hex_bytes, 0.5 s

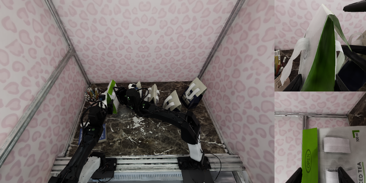R -151 583 484, -72 13 68, 13 99 -5, 53. L -203 637 447, 14 19 97, 99 1 -15, 49. Camera 893, -1 77 64, 100 1 0

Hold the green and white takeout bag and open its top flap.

8466B579C7CA80F7FF66280C7F780280580B7FD924
